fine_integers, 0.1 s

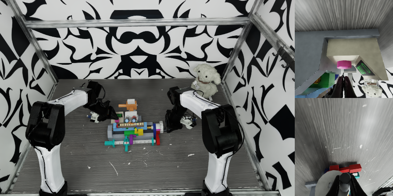R 317 -159 73, -13 25 -96, -99 -3 13, 16. L 393 116 73, -1 -63 -78, 100 -1 1, 0. Camera -130 -47 861, 64 -1 -77, -1 -100 0
31747,-15945,7346,-21553,21309,4124,1550,39281,11551,7296,18411,18110,-6500,0

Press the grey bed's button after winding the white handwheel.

34779,-15857,8067,-21001,20609,3324,1102,39282,11547,7284,18404,18102,-6505,0
